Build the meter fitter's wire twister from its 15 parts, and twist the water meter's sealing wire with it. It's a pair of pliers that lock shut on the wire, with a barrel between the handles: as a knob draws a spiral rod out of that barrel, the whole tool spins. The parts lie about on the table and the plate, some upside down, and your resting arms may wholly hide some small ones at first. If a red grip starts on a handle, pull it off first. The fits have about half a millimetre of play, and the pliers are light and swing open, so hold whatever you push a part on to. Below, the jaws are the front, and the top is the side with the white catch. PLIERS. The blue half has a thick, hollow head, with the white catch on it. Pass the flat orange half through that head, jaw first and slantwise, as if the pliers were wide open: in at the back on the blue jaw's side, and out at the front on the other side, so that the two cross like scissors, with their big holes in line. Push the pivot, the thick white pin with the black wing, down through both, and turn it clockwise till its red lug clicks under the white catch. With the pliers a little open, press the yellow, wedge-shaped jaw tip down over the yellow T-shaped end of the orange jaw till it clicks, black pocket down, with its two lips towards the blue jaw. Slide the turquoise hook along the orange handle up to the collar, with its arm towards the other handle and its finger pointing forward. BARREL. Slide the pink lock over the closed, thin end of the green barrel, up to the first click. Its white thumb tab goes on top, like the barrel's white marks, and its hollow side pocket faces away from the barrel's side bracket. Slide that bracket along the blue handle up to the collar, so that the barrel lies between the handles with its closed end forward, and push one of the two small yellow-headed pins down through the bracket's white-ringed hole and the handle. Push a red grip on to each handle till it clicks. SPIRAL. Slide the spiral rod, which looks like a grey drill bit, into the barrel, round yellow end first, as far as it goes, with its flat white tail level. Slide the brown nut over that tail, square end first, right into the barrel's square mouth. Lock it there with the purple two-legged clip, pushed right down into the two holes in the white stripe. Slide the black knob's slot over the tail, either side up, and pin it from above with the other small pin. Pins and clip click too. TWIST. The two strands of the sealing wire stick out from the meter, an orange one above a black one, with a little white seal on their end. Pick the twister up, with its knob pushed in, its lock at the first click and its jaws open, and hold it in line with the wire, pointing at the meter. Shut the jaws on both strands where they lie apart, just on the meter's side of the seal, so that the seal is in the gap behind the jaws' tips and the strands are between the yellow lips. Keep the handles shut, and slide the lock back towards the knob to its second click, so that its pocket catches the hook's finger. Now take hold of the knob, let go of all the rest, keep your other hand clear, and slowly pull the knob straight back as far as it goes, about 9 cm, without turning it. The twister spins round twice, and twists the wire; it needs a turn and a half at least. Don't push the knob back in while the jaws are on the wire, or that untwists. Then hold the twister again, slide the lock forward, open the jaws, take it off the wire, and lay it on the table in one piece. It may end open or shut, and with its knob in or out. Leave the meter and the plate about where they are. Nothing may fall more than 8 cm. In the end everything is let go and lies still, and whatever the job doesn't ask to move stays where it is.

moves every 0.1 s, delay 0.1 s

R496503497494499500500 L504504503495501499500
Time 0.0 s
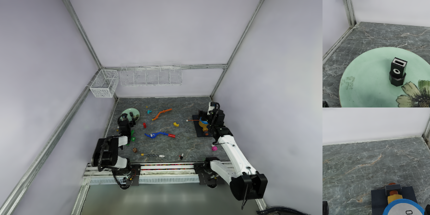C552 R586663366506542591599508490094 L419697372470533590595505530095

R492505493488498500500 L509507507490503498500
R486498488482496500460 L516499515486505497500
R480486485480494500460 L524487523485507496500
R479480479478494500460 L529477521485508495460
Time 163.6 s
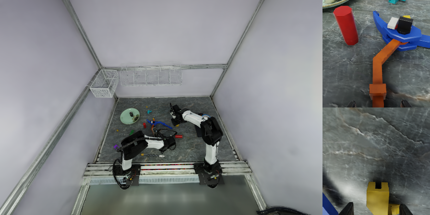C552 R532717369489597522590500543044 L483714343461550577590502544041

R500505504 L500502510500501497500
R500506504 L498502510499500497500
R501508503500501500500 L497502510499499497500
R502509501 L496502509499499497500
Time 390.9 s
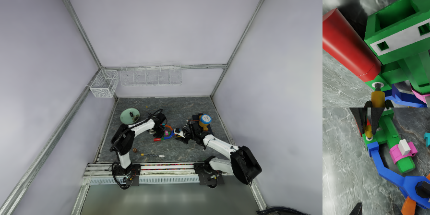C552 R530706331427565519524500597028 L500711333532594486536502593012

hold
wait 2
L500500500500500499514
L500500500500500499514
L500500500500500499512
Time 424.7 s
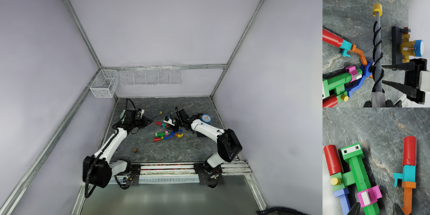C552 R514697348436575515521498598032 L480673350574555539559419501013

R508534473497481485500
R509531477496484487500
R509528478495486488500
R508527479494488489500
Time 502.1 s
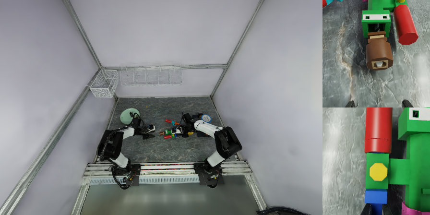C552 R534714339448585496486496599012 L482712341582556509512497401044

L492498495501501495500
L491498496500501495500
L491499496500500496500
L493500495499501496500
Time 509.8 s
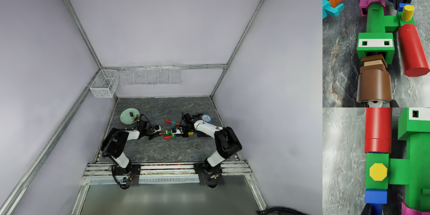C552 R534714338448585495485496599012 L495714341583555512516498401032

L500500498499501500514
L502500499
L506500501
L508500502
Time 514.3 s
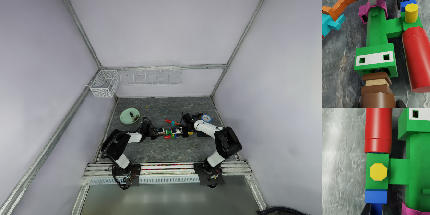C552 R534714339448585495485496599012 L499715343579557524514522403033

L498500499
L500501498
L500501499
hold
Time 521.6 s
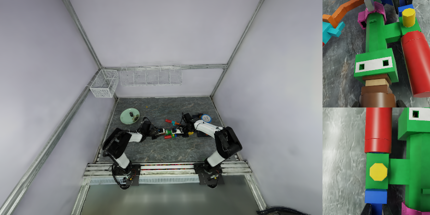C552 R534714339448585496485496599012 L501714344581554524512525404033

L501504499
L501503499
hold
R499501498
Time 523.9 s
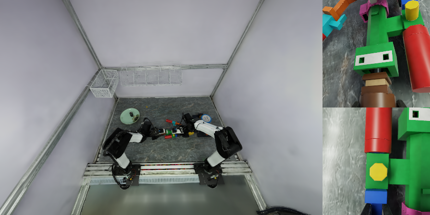C552 R535714339449586496486496599012 L501716344579556527514526404033

L500498500
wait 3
L501498500
L502498500
L503498501500501499490
L504498501
L505498501
L505498501499501498490
L505498501
L505498501
L505499501
L505499501
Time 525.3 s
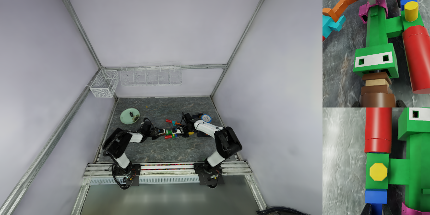C552 R535714339449586496486496599012 L501716344579555527514527405033

L504499501
L503498501
L503498501
L502498501
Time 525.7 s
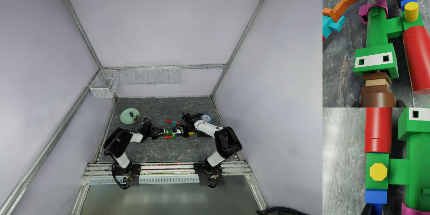C552 R535714339449586496486496599012 L502716344579555526514526404033

L502498500
L502498500
L502498500
L502498500
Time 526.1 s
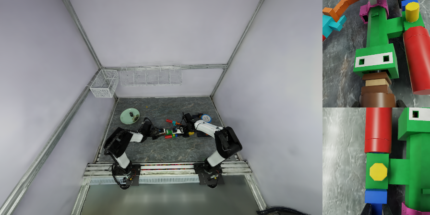C552 R535714339449586496487497599012 L502716344579555526514525404033

L501498500
L501498500
L502498500
L501498500
L501498500
L502498499
L502498499
L503497499500501499490
L504497499
L504496500499501499490
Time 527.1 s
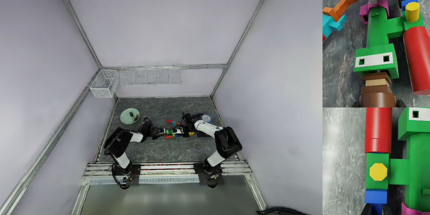C552 R535714339449586496487497599012 L502716344579556525514524404033

R499499501 L504496501
R498499502 L504496501
R498499501 L504496501
R498499502 L504495501
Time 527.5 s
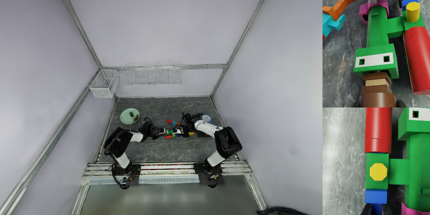C552 R536715339449586496487497599012 L502716344579556525514523404033

R498499501 L504495501
R498499501 L504496501
R498499501 L503496501
R498499501 L503495501
R498498501 L503495500
R498499501 L503495501
R498499501 L503496501
R498499501 L503495501
R498499501 L503495501
R498499501 L503496500
R498499501 L503496500
R498498501 L502496500
R498499501 L501497499501502498490
R499499501 L501497499
R498499501 L500498499
R498499501 L500498499
R499499501 L500498499
R499499501 L500498499
R498499501 L500498499
R499499501 L500498499
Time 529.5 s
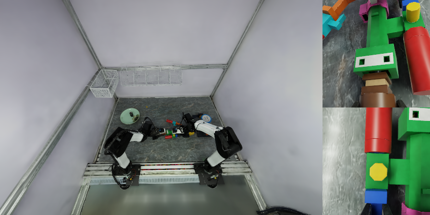C552 R536715339450586496487497599012 L502716344579556524513522403033

R499499501 L500498499
R499499502 L500497499
R499499502 L500498499
R499499501 L500498499
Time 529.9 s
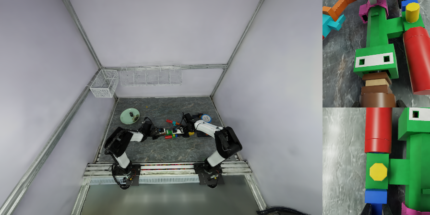C552 R535715339450586496487497599012 L502716344580556524513523403033

R499499501 L500498499
L500498498
L500498498
L500499498
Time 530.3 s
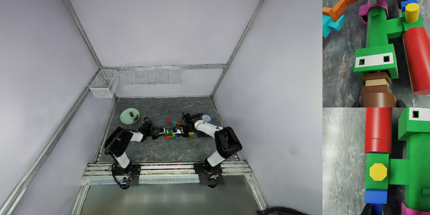C552 R535715339450586496487497599012 L502716344580555524513523404033

L500499498
L500499498
L499498498
L499498498
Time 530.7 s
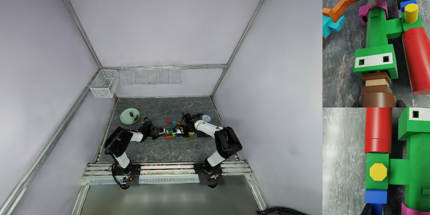C552 R535715339450586496487497599012 L502716344580555524513523404033

L499497498
L499497498
L499498498
L499498498
L499498498
L499498499
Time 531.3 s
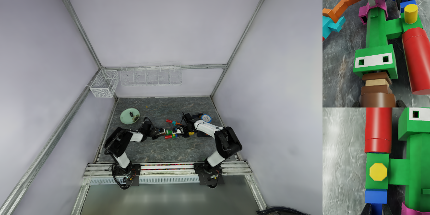C552 R535714339449586496487497599012 L502716344580555524513524404033

hold
R502500501 L498503500
R508503503500502496490 L497507501498497503490
R508503502500502496490 L497507501498497503490
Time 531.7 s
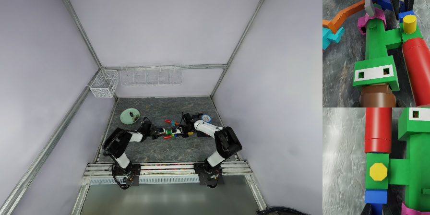C552 R533713339447584495485496599012 L502714343582552523511524404033

R507503502500502496490 L497507501498498503490
R507503502500502496490 L497506501498497503490
R507503502500502496490 L497506501498497503490
R507503502500502497490 L497506501498498503490
R506503501500502497490 L496506501498498503490
R505503501500501497490 L496506501498498503490
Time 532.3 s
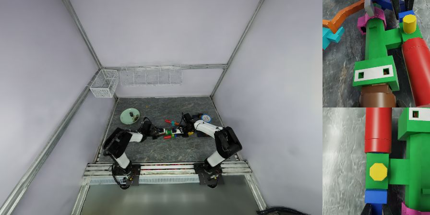C552 R533713338447585495485497599012 L503714343582553523511524404033

R504503501500501497490 L496506501498498503490
R504503501 L496505501498498502490
R504503501 L496505501498498502490
R503502500 L497505500
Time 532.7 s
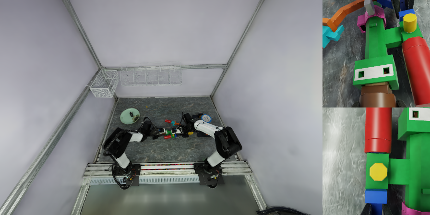C552 R534714339448585495485496599012 L502714344581554523512524404033

R502502500 L497504500
R502502500 L497504500
R500500499499500501490 L501499500499497503490
R497499498499499503490 L506493501500495505490
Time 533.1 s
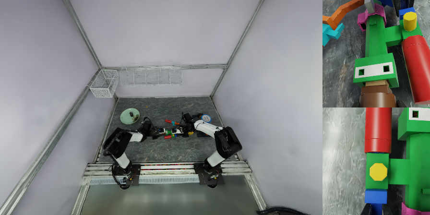C552 R534714339449586496485496599012 L502714344581554523512523404033

R497499498499499503490 L506492501500496504490
R496498499499499503490 L505492501
R495498499500499504490 L507490502
R494497499500499504490 L508489502503500499490
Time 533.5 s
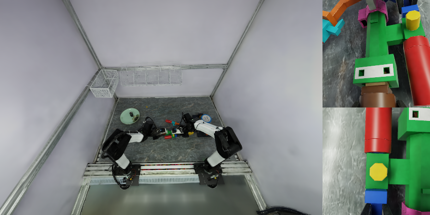C552 R534714339449586495485497599012 L503714343576559526514523404033

R494497499500499504490 L507493502503502497490
R493497499500498505490 L505497501502503495490
R492496498500498505490 L509492502503502495490
R491496498500498506490 L513488503503501496490
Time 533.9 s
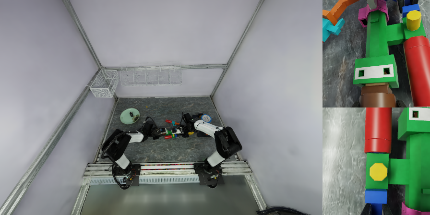C552 R534714339449586495486497599012 L503714343576560526515523404033

R491496498500498506490 L513488503503501497490
R490495498500498506490 L513489503503502495490
R489495498500497507490 L512491502503504493490
R489494498500497507490 L513490502503505493490
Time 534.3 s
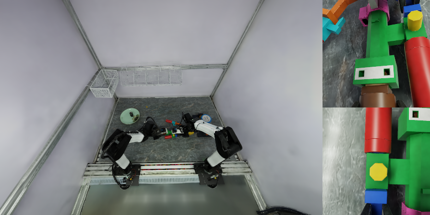C552 R535714339449586496486497599012 L504714343575560527516523404033

R489494498500497507490 L515489502503505493490
R490495498500497506490 L511491501503504494490
R491496498500498505490 L508492500502503495490
R493497498500498504490 L506494499502503496490
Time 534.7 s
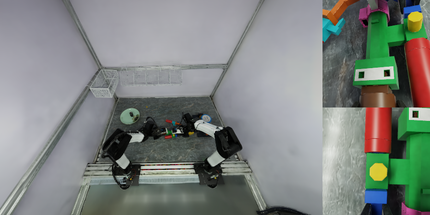C552 R535714339449586496486497599012 L504714344576560526515523404033

R495498498499499504490 L504496498502503497490
R496499499499499503490 L502497498501503497490
R495498498499499503490 L502497498501503497490
R494498498499499503490 L502497498502503497490
R495498498499499503490 L503497498502503497490
R495498498499499503490 L502497498501503497490
R495498498500499503490 L502497498501503497490
R495498498499499503490 L502497498501503497490
R495499498499499503490 L503497497501503497490
R495498498500499503490 L503497497501503497490
R496499499500499503490 L503497498501502498490
R497499499 L503498498
R498499500 L503498499
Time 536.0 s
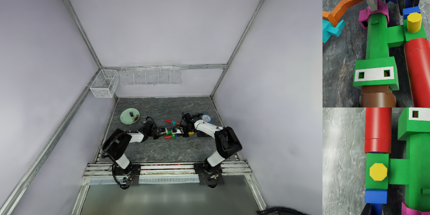C552 R534714339448586495486497599012 L504714344577559526515523404033

R497500499 L503498499
R497500499 L503498499
R498500500 L502499499
R498500500 L502499499
R498500500 L502499499
R498500499 L502499499
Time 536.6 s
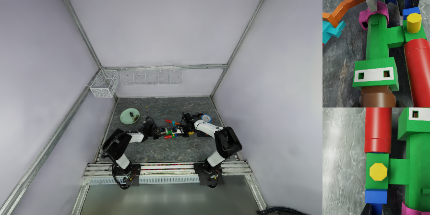C552 R534714339448585495486497599012 L504714344577558526515524404033

L502499498
L502499498
L502499499
L502499499
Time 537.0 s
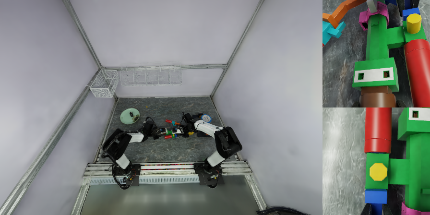C552 R534714339447585495486497599012 L504714344577558526515524404033

L502499499
R499499500 L503499498501504496490
R498499500 L505500498501507493490
R498498500 L504500500501506493490
R498498501500499501490 L502500501501504494490
R498498502 L501499500500499497490
R498498501 L502498499500494498490
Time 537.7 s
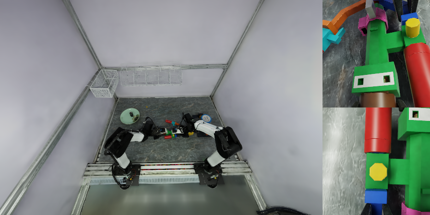C552 R534714338447585495487498599012 L505714344581554524512524404033

R498498501 L503497499499494502490
R498498502 L504495499499494505490
R497497503 L504493500500498507490
R496497504 L505490501501502507490
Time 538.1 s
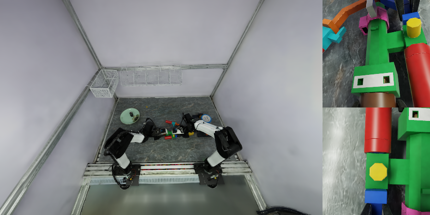C552 R535714338448585493485499599012 L506715342578556526515523404033

R496497505 L504491505501506504490
R496497505 L504492508502507501490
R495496504 L503494506501504497490
R495496503 L503497503500501494490
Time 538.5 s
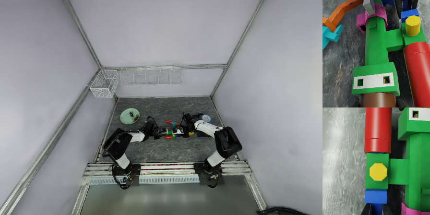C552 R535714338447585494486498599012 L505714343577559523511523403033

R494496502501499503490 L506496501501499494490
R493495502502498503490 L508495499502499495490
R493494501502498503490 L509494499502500497490
R492494501502498504490 L510494500502501497490
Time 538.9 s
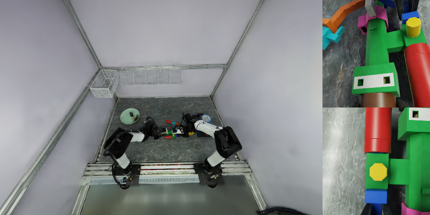C552 R535714338447585494486498599012 L505714343578557524513523404033

R494495502502499502490 L507495500502501498490
R496496502 L504496501502501499490
R498497502501500500490 L502497501501500500490
R499498502 L500498501
R499498502 L500498501
R499498502 L500498501
R499498502 L500498501
R499498502 L500498501
R499498502 L500498501
R499498502 L500498501
R499498502 L500498501
R499498502 L500498501
R499498502 L500498501
R499498502 L500498501
R499498502 L500498501
R499498502 L500498501
R499498502 L500498501
R499498502 L500499500
R499498502 L500501499500500500490
R499498502
R499499502
R499498502 L500501499500500500514
R499498502 L500501499500500500508
R499498502 L500501499500500500507
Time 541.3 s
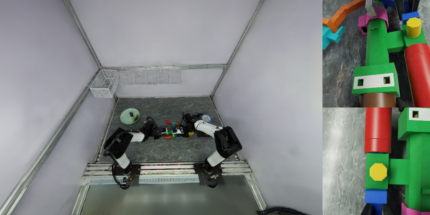C552 R533714338447584494484496599012 L506714343579556524513524404042

R503501501 L497504499
R503501501 L497504499
R503501501 L497504499
R503503502500502499490 L497503498498499502500
R503506503501502498490 L496503496497500502500
R503511502501502497490 L491496493497500503500
R503516502501502497490 L486489490496500503500
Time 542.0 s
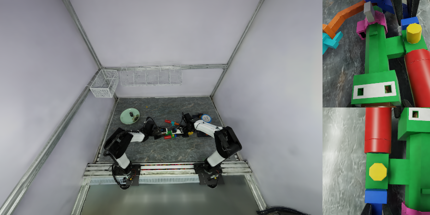C552 R533714338446584494484497599011 L506714343579556524513523404042

R504519501501502496490 L472485491495498503500
R507521500501503495490 L462485493495496503500
R513523498500504492490 L469491493495497502500
R520525494497506489490 L468499500492491503500
